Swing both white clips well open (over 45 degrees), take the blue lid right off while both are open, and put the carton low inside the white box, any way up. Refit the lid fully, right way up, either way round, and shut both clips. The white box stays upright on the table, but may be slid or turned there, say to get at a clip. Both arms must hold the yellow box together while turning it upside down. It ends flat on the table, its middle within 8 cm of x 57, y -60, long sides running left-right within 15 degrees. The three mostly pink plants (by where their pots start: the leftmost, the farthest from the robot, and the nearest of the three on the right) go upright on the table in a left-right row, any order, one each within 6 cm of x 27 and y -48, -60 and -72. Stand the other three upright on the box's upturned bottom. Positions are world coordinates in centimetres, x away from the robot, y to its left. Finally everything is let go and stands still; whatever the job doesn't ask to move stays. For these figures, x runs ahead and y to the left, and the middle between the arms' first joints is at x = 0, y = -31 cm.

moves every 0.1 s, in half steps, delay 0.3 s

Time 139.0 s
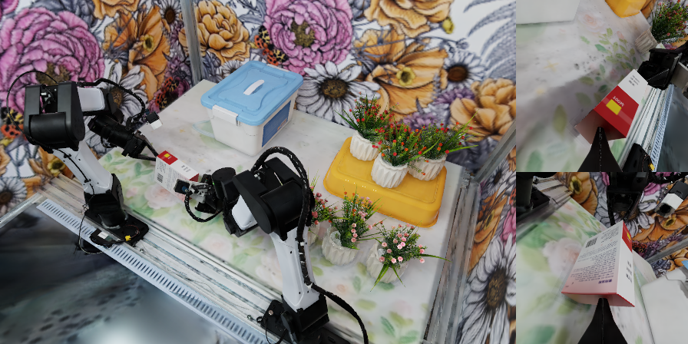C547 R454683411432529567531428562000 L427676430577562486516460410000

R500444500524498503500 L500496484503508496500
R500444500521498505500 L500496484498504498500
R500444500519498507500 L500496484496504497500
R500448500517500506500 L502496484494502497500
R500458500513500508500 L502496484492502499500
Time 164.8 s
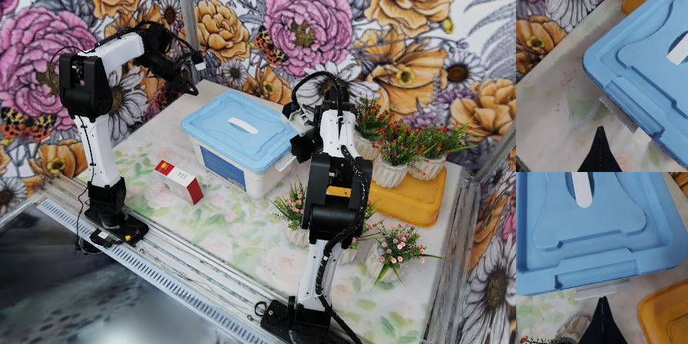C547 R526656418459579545577503564000 L452649483565576511511504401000

R503478476 L494528483487504506500
R503476482 L498526488489504505500
R502476486 L499522492491504505500
R504474488 L499522492491504505500
R503476490 L499520494493504503500
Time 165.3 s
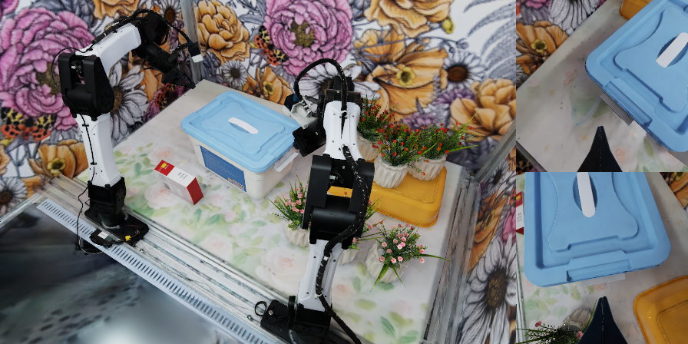C547 R527652417459580544576504564000 L450647482564577508510502401000

R503480492 L501512496
R500490498 L500504498
hold
hold
hold
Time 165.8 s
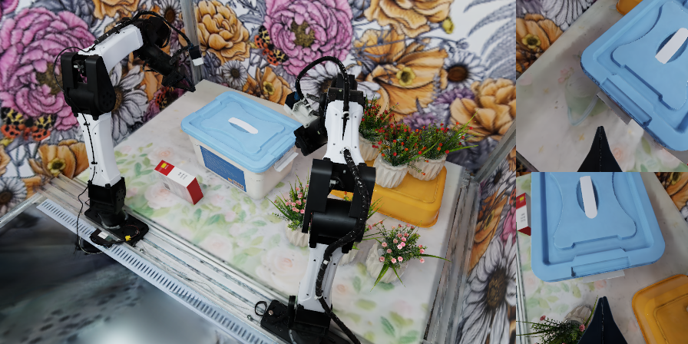C547 R528649415460579546576501564000 L450649481563578505509499400000

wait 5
R482490516504496503514 L493498477502500502514
R464480529509494505511 L484492455501502506510
R433466559517488508527 L470482415507506511526
R404464581522484513517 L458460387514508512518
R385480599520482519520 L449454361522512515533
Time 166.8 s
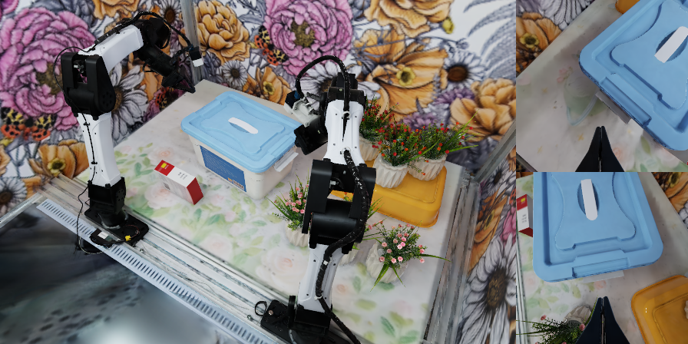C547 R527646416459578548576500565012 L450652479562578502508496400011

R382496606517484521511 L450460354524516518523
R395514600511488522506 L454484352523520521537
R406524592507490519500 L454506354521524525526
R429524573504494517500 L460532357518532529515
R443518559504496513500 L463546361516538531500
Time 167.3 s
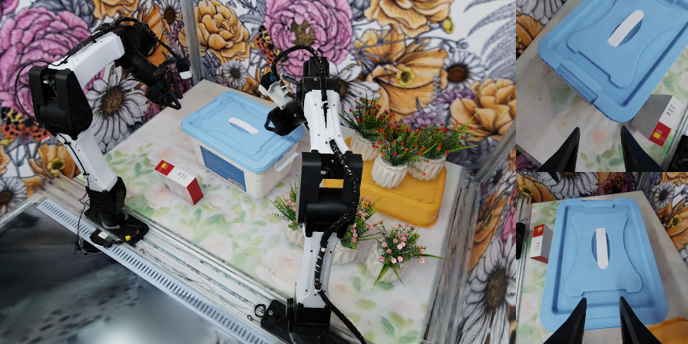C547 R506642432446568550567498574039 L442645453557582505500506400062

R464510537503498508500 L473570375509548534500
R479504523503500507500 L479588390505554537500
R488504516 L488594417499550536500
R490506513 L492590440497546536500
R490508511 L495568467500534526500
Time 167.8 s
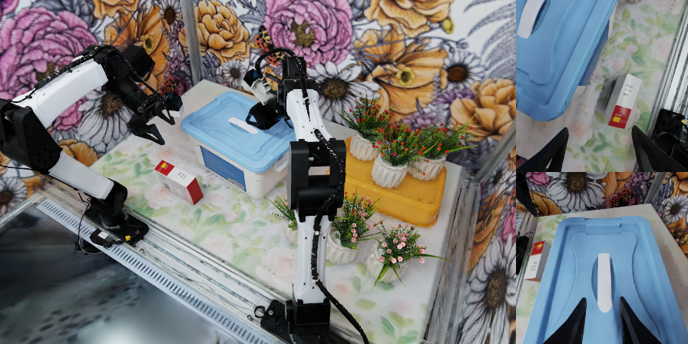C547 R497645441440563549564501577039 L439654424543590495469510405077

R492510511 L497556481503528521500
R493510509 L495532495506516513500
R493512507 L494516501507508507500
R495508503 L493506505505502505500
L493504505505500505500
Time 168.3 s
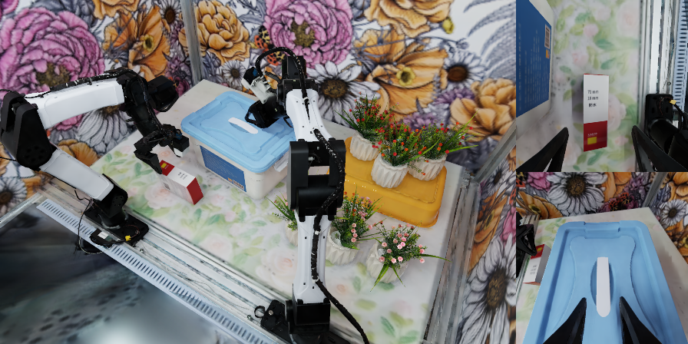C547 R496645442439562550565501576039 L439668415525595482446499416077

L492504503
L492504503
L494504501
L496502499
hold
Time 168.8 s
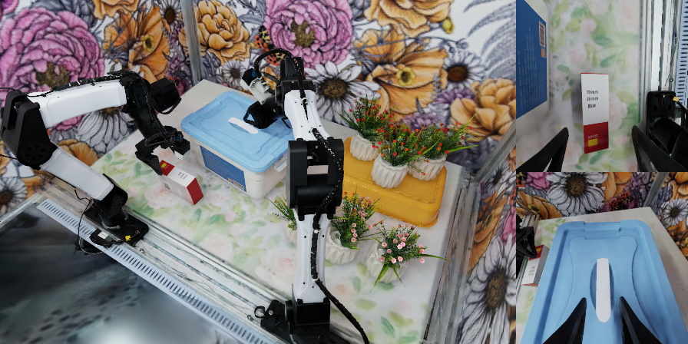C547 R496646443439562550565502576039 L439669415523596484445499417077

hold
hold
hold
hold
hold
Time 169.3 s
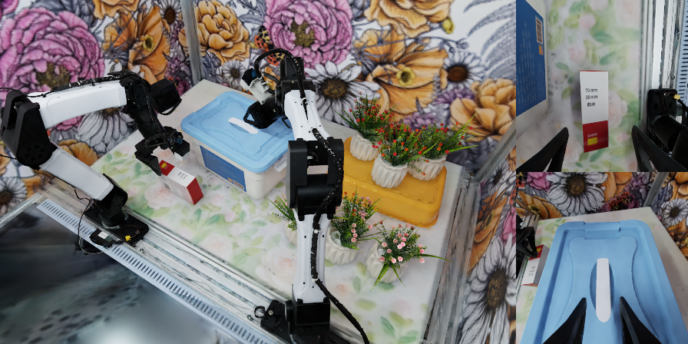C547 R496646443439562550565502576039 L438669415522596485444500417077

hold
R491510509496500497500 L505516505
R479520517495500495500 L511534510
R470532526493500493500 L512550512
R468544528491500491500 L514558514
R481550520493502491500 L514560512
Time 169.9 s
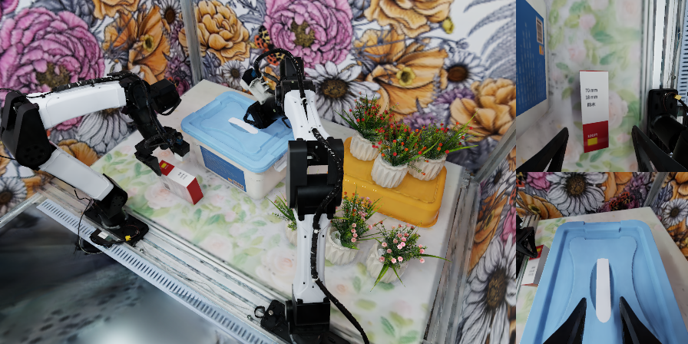C547 R495646444439562550564502577039 L438671415522596485444500417077

R494548513495504493500 L512560512
R505542507499506494500 L512550512
R507542507499506496500 L512542512
R505530507501504496500 L512526512
R505508507 L511514510
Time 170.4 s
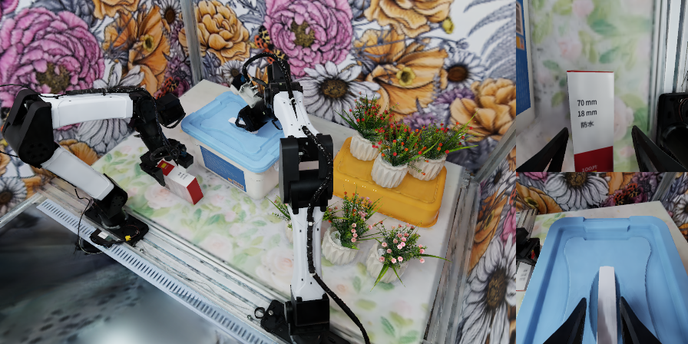C547 R489655447440565546562503578039 L439683415521596484444498417077

R506508503 L507506507
R504508501 L503504505
R506508501 L502504502
R504508501 L502504502
R504508499
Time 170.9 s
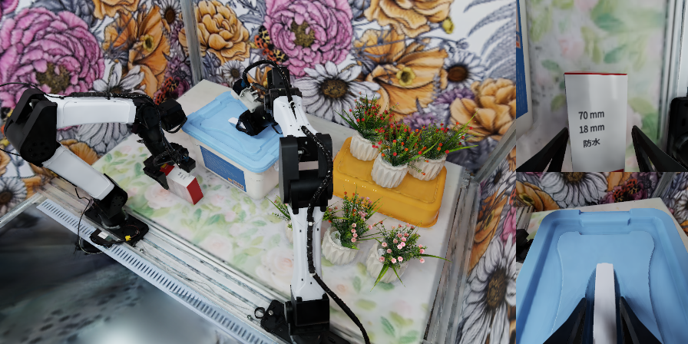C547 R489657447440565547563502578039 L440685417523596486444501417077

R504508499
R505508497
R503508494
R503508494
R503506494
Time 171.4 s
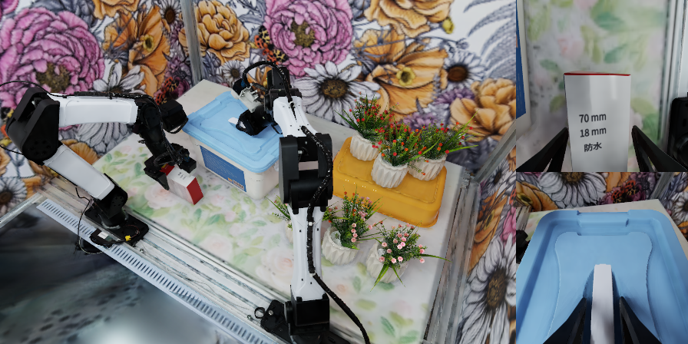C547 R490657448441565548563501578039 L440686417522596485444500417077

R503506494
R503506494
R503506494
R503506494
R501506494
R501506494
R503504496
R503504496
R501504496
R501504496
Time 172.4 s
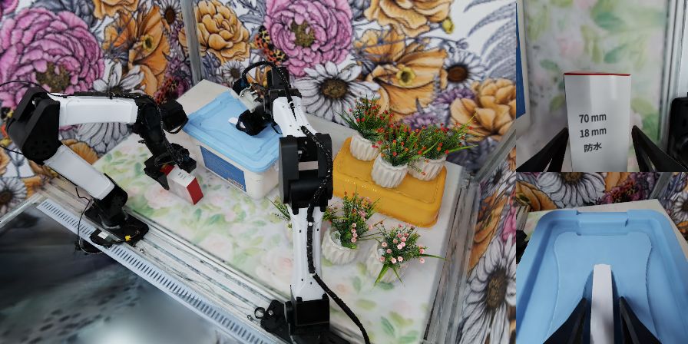C547 R490657448441565548564501577039 L440686417522596485444500417077

R503504496
R501504496
R501504496
R501504496
R500504498498500500461 L500500498498500500460
R500504498498500500461 L500500498498500500460
R500504500498500500477 L500500498500500500471
R500504500498500502478 L497502495498500500489
R500504500498500502478 L497502495498500500491
R498504500 L497502495498500500492
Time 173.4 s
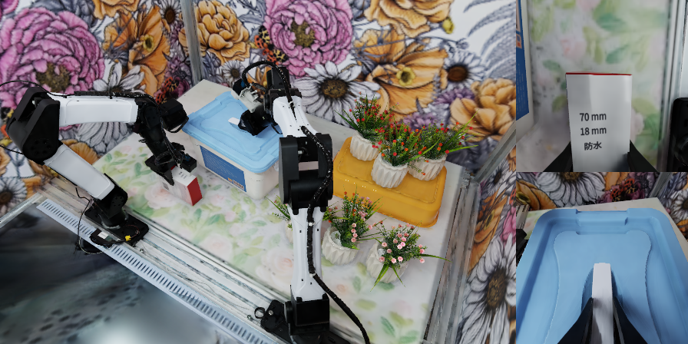C547 R490657448442566548564501577023 L441686417523596485444500417039

R498504500 L497502493498502500492
R498504500 L497502493
L497502495
L497502495
L499502496
L499502496
L499502496
L499502496
L499502496
L499502496
R497492504500500502490 L488484498
R497480506 L480466501
R495458509503500505490 L471442506500496500490
R494436515505500507490 L474422514505494497490
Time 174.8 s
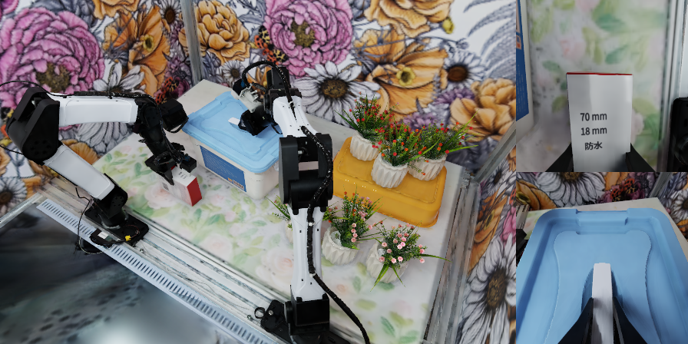C547 R490657448442566548564501577022 L440686417523596484444500417038

R491414521511500510490 L480408523507486493490
R490392525514498512490 L481410522507478493494
R488386527520498513490 L483412522503468492494
R486382528526496514490 L485412522503460490494
R484404526526494514490 L488410525501452490504
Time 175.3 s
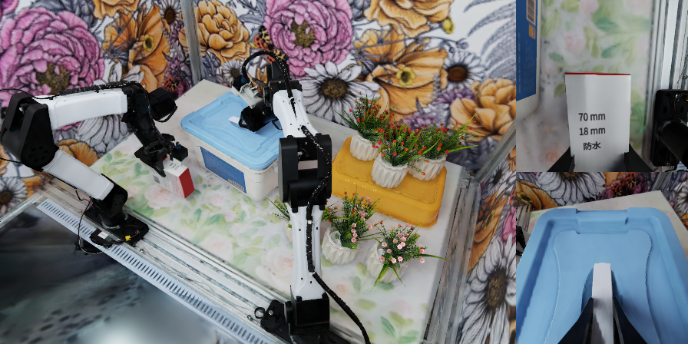C547 R490653446443570543565507575022 L435674418525596485451500413036

R484424528527494512490 L490410525504448488500
R502434512527494512490 L494412525502446488500
R520432499529496512490 L494414527502444488500
R546418476532496515490 L496418530502442488500
R568384461540500516490 L497420532504440486500
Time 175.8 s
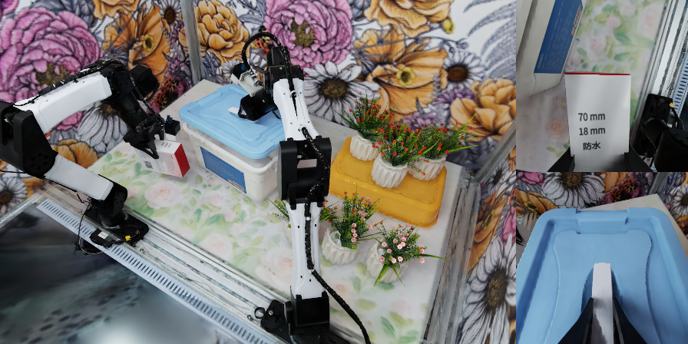C547 R490647446443570543566509574023 L432659422534594493475502403036

R582376447540502514490 L499424532504440486500
R580374449545500512490 L501426535506440487500
R574380448547494511490 L505428539506438485500
R570388445547492509490 L504430543506436485500
R573398440546492506490 L504432545508436485500
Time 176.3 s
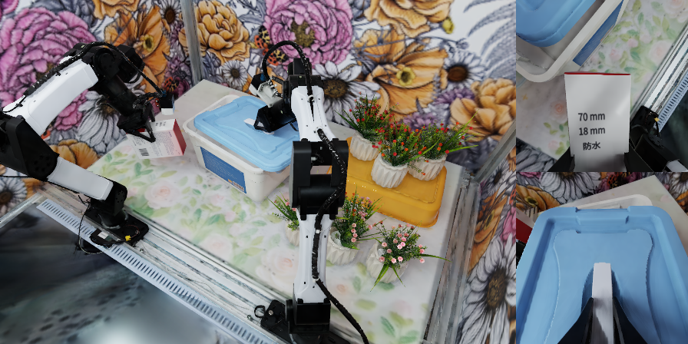C547 R506647433444571543571514569023 L430647425540592503509500400036

R576406434544492506490 L501430547510436487500
R578412432542492504490 L499440546512442490500
R581418431540490502490 L500446544511450492500
R579424428538490499490 L499460538513464496500
R579430426538490499490 L499466536514476498500
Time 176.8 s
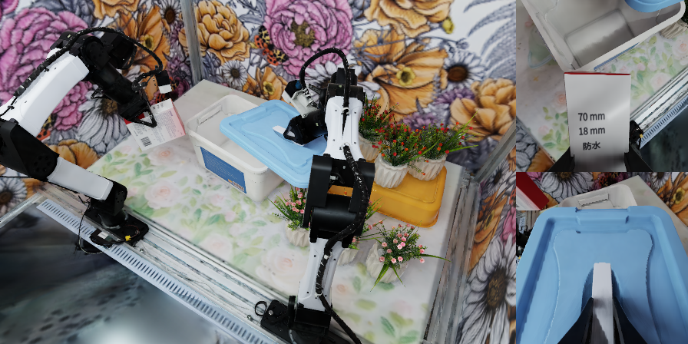C547 R526642416446568549575514564023 L431637429543589515541496409036

R571434429537490497490 L499472534516484498500
R566436433537488497490 L499476534516488498500
R545438452537488497490 L499476534516490500500
R533436468537488495490 L499476532518490501500
R513434496539488493490 L502478531516492498500
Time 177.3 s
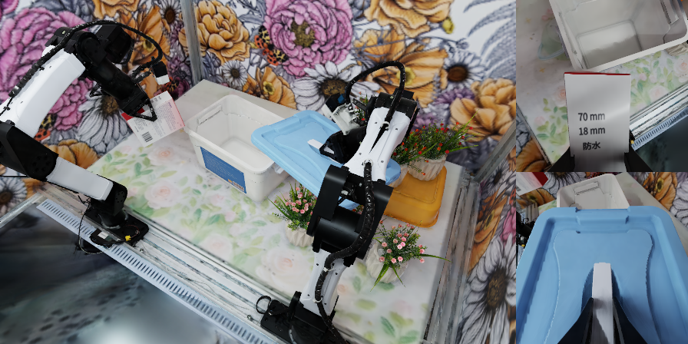C547 R546641398448568551578514561023 L431636430542589519552494415036

R502434512539488493490 L503484523512496498500
R499438522537490493490 L502490514508498499500
R500440526537492495490 L501494506
R504440529537494495490 L500498502
R504442529537496495490 L500500500
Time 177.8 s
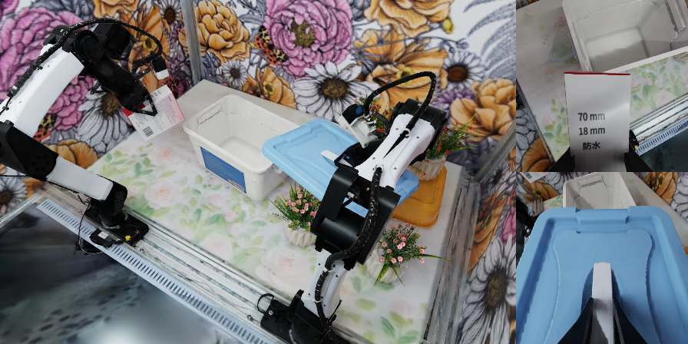C547 R550640391446567550576514564023 L431633434541587526555499416036

R504448527533498497490
R503462521525498497490
R500470514518498499490
R497478506512498500490
R498488502
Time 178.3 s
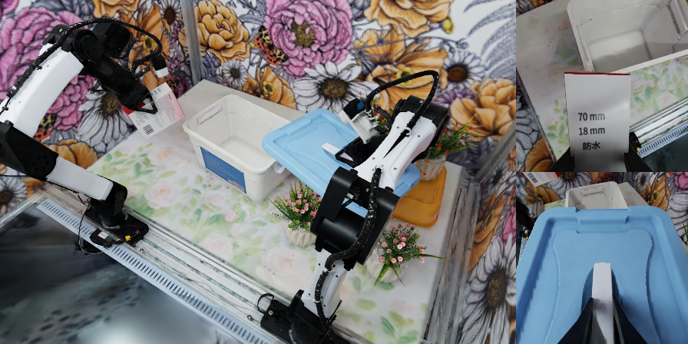C547 R551635394446563556575506566023 L431633434541587528555500417036

hold
hold
hold
R500504498
R500504498
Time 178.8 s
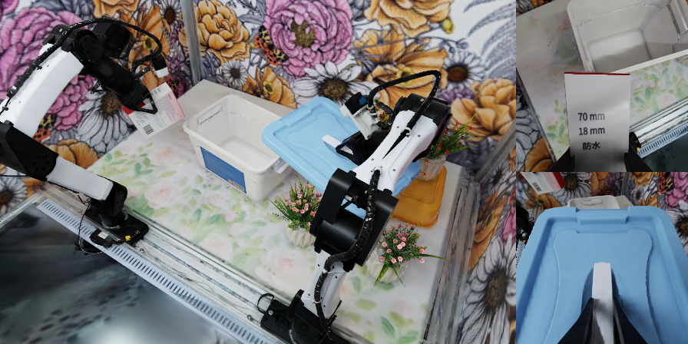C547 R550632395445559559574501567023 L431633434541587528555500417036

R500504498
R500504500
R500504500
R500504498
R500504498
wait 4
L527500506498508500500
L553500514500514500500
L591500525500526498500
L614498538503530496500
L628494549505530495500
L634490551505532493500
L637490548505534491500
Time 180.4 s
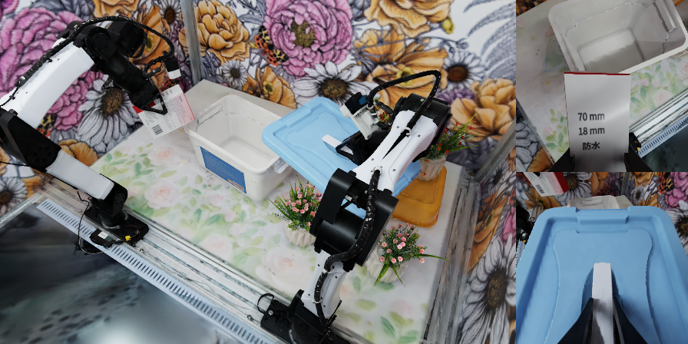C547 R550632395445559559574501567023 L443633435543588518542499409036

L637488546505536491500
L636492542505538491500
L634492537505540493500
L617510531505540497500
L600528522502542502500
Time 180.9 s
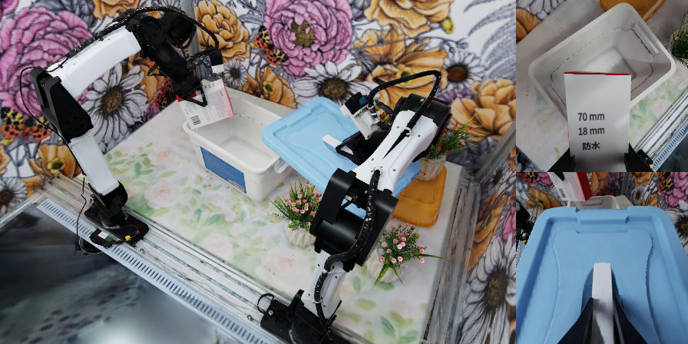C547 R550632395445559559574502567023 L470633445548587508519498402036

L554574506500540514500
L521608495501540522500
L495634489500538528500
L497640495504540529500
L501644504508534525500
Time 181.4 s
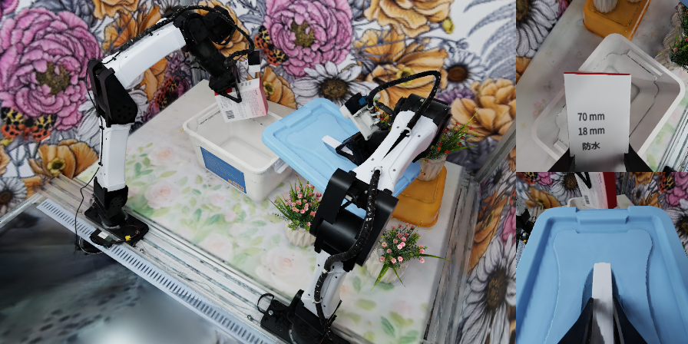C547 R550633394445559559574502567023 L489641451547588497494500400036

L503648508510530526500
L499644508511522522500
L500636512512516518500
L498612512510508514500
L500590514509504507500
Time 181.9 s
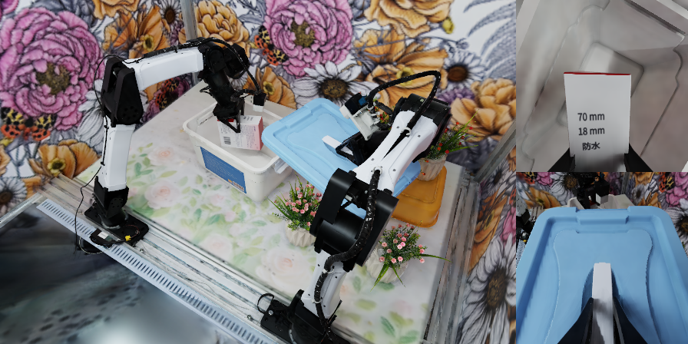C547 R550633394445559559574502567023 L488667448531594488474497404036

L500564512507502505500
L497548508505500505500
L495536505503500505500
L490530501501500506500
L488526498499500508500
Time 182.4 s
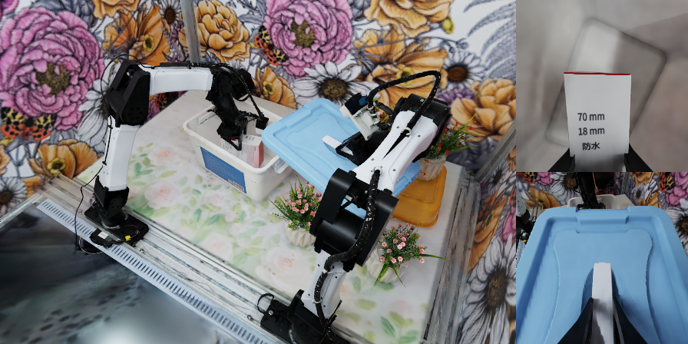C547 R550633394445559559574502567023 L489681450528596491470499405036

L486526496499500510500
L484526496499500510500
L484526496499498510500
L487522494499498508500
L490516497499500506500
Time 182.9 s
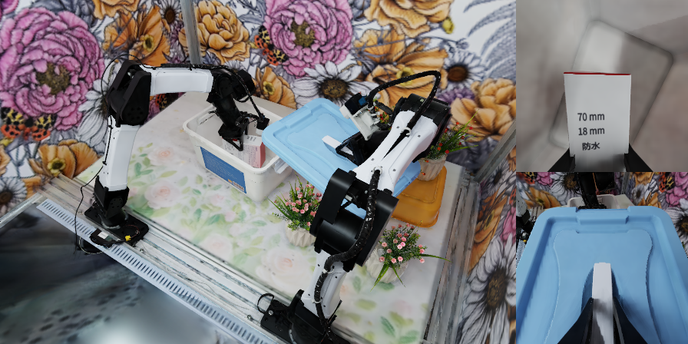C547 R550633394445559559574502567023 L489682450529595492470501405036

L496506497
hold
hold
hold
hold
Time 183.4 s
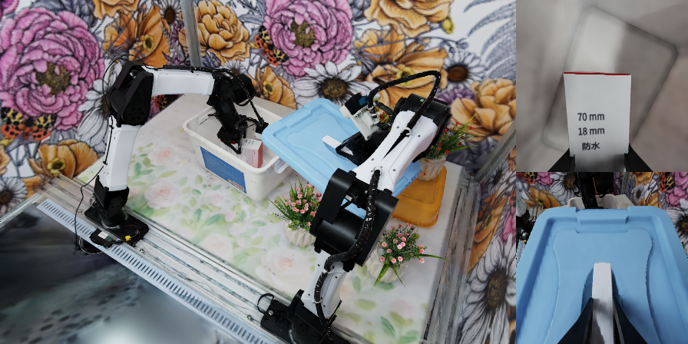C547 R550633394445559559574502567023 L488685450525596491470499405036

hold
L498500500500500500525
L498500500500500500525
L498500500500500500515
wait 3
L500480500
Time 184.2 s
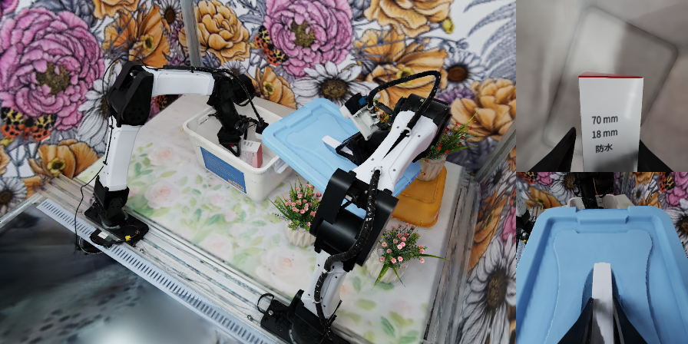C547 R550633394445559559574502567023 L488685450525596491470499405059

L500458500
L500430502
L504408503501498496500
L502390500497496490500
L495382495492496485500
L493372489489494478500
L492360487488494472500
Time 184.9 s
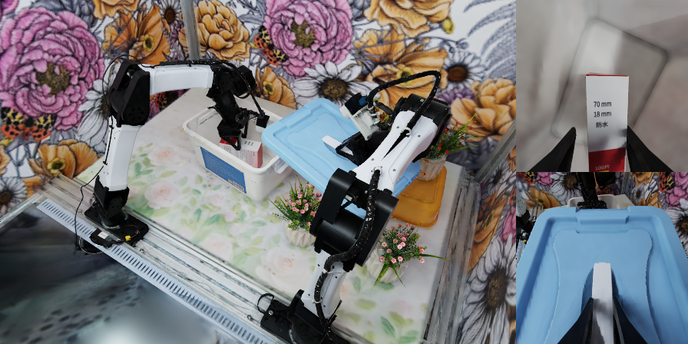C547 R550633394445559559574502567023 L489675451527596493470501405059

L480364497481478465506
L473370506475464460506
L461386517464446456512
L458398524458436454509
L458414528450432453513
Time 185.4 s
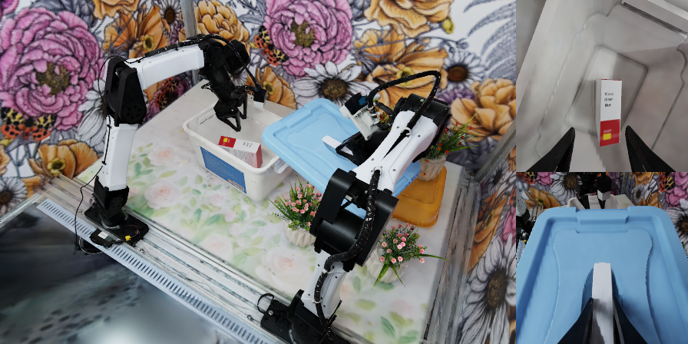C547 R550633394445559559574502567023 L488656452540591489477498403064

L463422531448430450509
R481502518498498500490 L466428538445432448512
R463504535498496498490 L468432540443436447508
R435508561498492498490 L467436544441440447509
R412508582501488496490 L466444544439444447506
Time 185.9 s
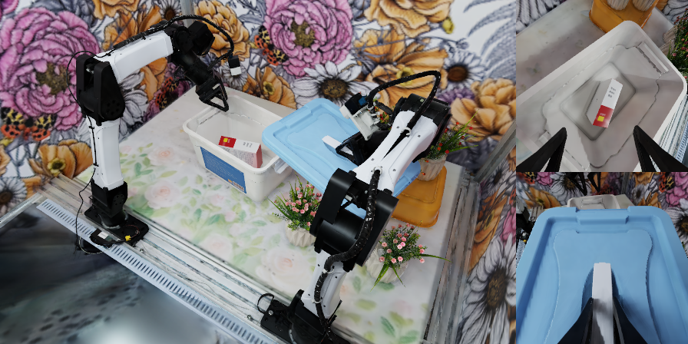C547 R550633395445559559575502567023 L476646460564576489519471406084

R406508594501490496490 L464456543435448446500
R413508601503494494490 L462462543433452446500
R420514606501496496490 L461472545431458446500
R426522611501498496490 L459478547431464448500
R432524611501500494490 L463488545432472450500
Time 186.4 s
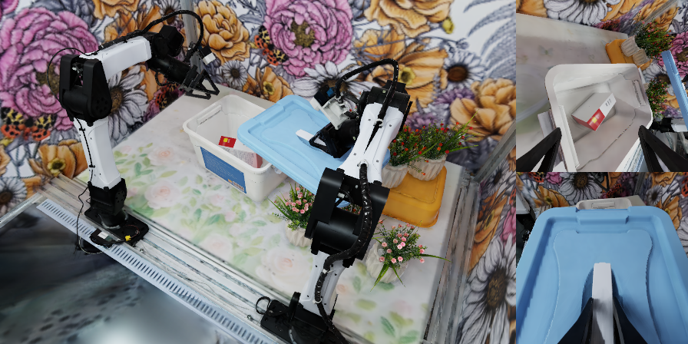C547 R531634406440561551567503575023 L465646471583555493541430441093

R432522608505502493490 L466502544432478452500
R433520604507504493490 L475528535441484459500
R433522602509504493490 L482538524450490467500
R435524600509506493490 L496540512471496474500
R438526598509506493490 L505542505489500480500
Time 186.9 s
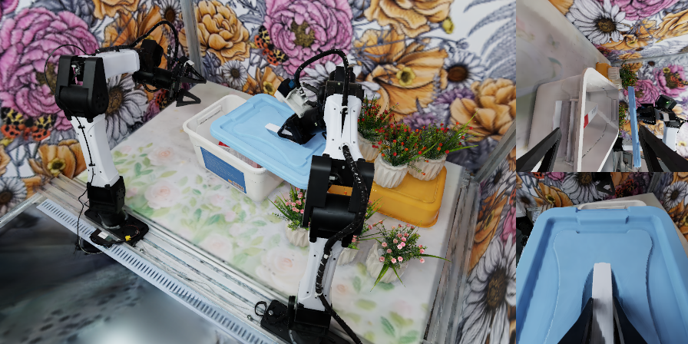C547 R514641421438565544563507578023 L456652479595531496530406488093

R449520588511506495490 L508538501498502486500
R458512579513506496490 L510530503504502488500
R477500561513506496490 L507510507505502491500
R489490549515506496490 L503496507505502491500
R494486540514504498490 L503486507505502491500
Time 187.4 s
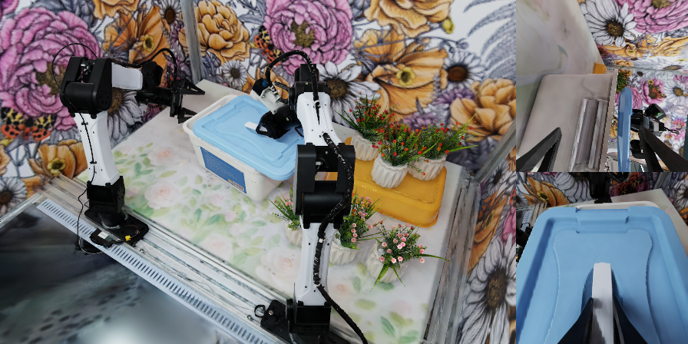C547 R502649432440568542563508578023 L456664480597524496524403503093

R495486536514504498490 L502486502503502492500
R495488534514502498490 L502488500501502492500
R493488533514502498490 L502488498499504492500
R494490529512500498490 L500490498501504494500
R495492521508500497490 L500492498
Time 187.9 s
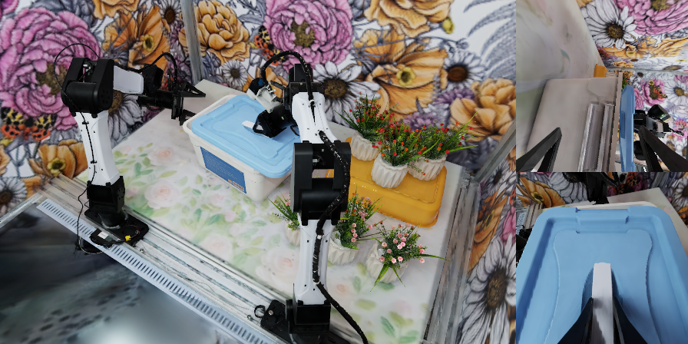C547 R501649434441568544565507576023 L456665481597522497522403501093

R498498512
R499500504
hold
hold
L499498504
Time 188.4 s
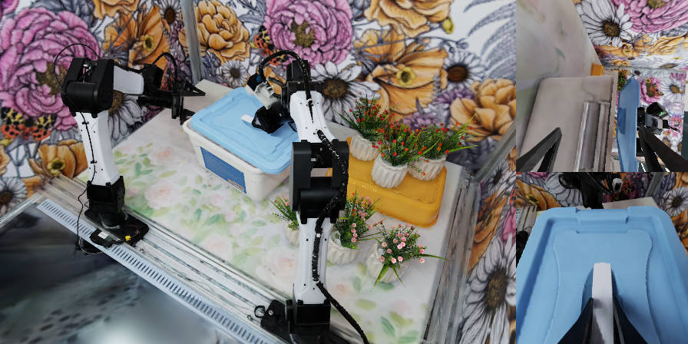C547 R500648438442566548565501576023 L456664480598520496520402501093

L499496504
hold
hold
hold
hold
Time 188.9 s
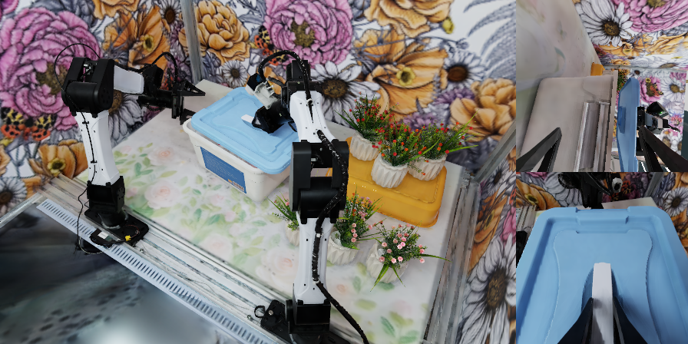C547 R500648438442566548565501576023 L456664480598520496520402500093

R486502510
R473504520
R459506533
R452510538
R459514535
R470518528
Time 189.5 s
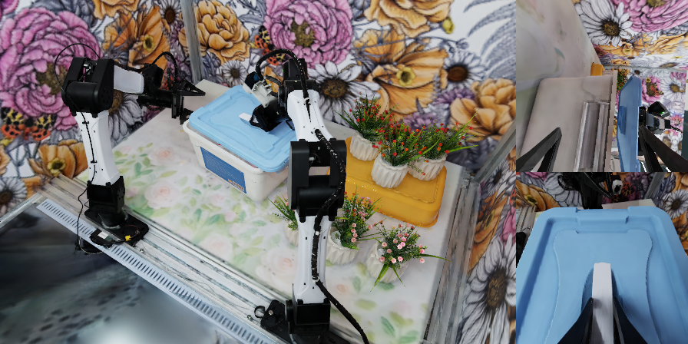C547 R497648441442566548564501577023 L456664480598520495520402500093

R488524516
R498524512
R505516509
R505514505
R506510501
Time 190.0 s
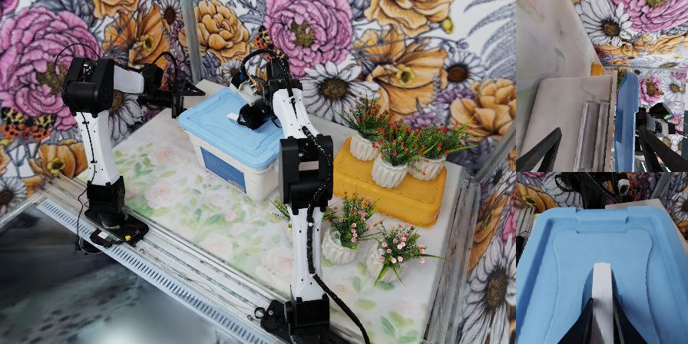C547 R490652446442566547564502577023 L456664480598520495520402500093

R504508501
R504506499
R504500499
R504494501
R502494498
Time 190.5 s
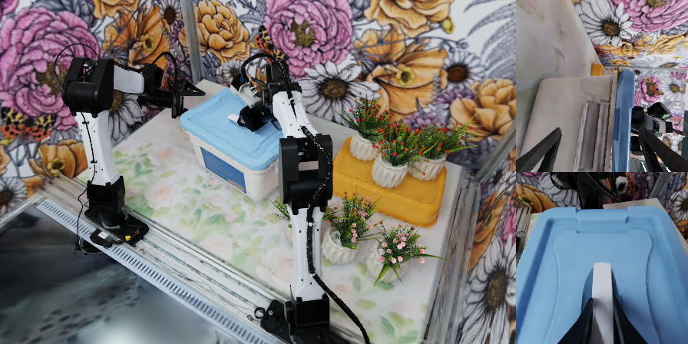C547 R490654447442567547564502576023 L456664480598520495520402500093

R500492498
R500492498
R500492498
R500492498
R500494498
R500494498
R500494498
R500494498
R500494498
R500494498
R498494498
R500494498
R500494498
R500496498
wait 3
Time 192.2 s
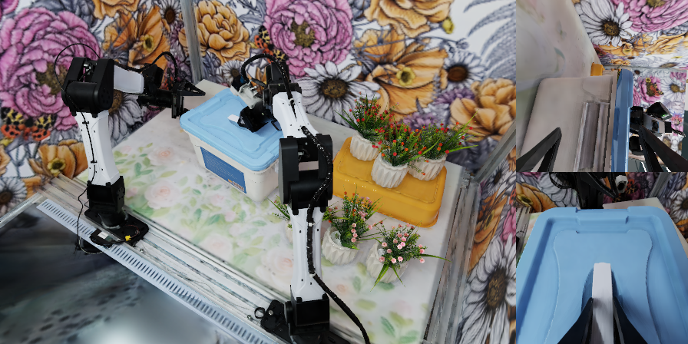C547 R490654447442566547565502576023 L456664480598520495520402500093

hold
R502504498
R504504499
R507504497
R507500497
R506504499
R506508501
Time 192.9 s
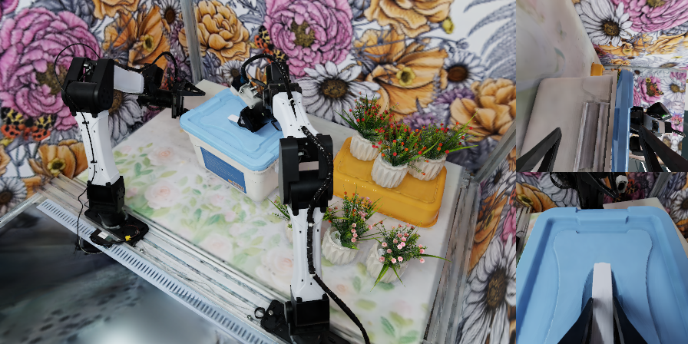C547 R490654446442567547565502576023 L456664480598520495520402500093

R504512501
R506514503
R505516505
R505522505
R503526505
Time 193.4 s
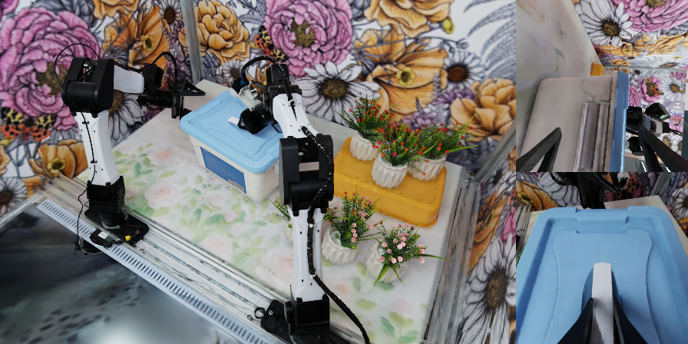C547 R490655445442567547564502577023 L456664480598520495520402500093

R503530505
R504528503
R502526502495498503490
R502524500493498503490
R500520500493498503490
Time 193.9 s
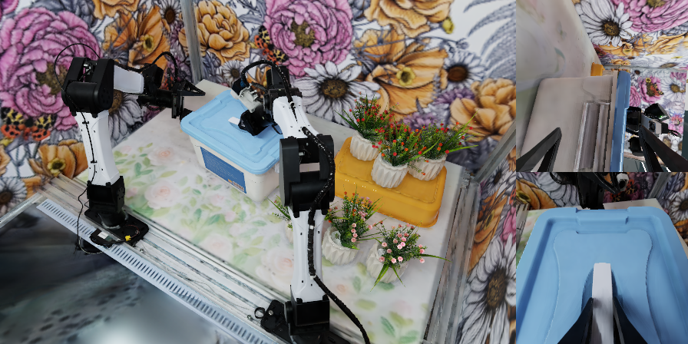C547 R490656446443566549564499577023 L456664480598520496520402500093

R500520500493498503490
R500520500493498503490
R500520500495498503490
R500520500495498503490
R500520502
R498518502
